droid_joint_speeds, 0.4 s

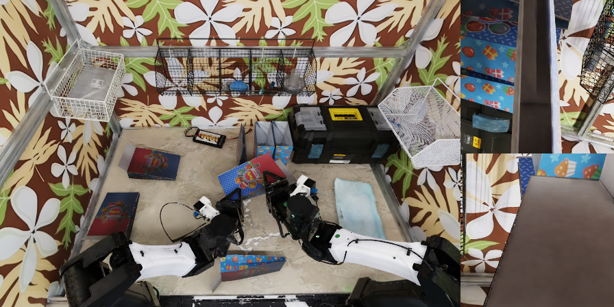R joints 49 76 33 33 29 87, 316 -54 210, 92 35 -17, -11 -18 -98, 68. L joints -58 82 27 48 -39 -107, 287 36 187, 94 -33 -12, 18 17 97, 20. Camera -107 68 878, 62 -1 -78, -1 -100 0

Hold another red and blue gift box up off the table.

[0.24, -0.56, -0.21, -0.39, 0.21, -0.02, 0.28, 0.03, -0.05, 0.01, -0.10, 0.08, 0.00, 0.83]
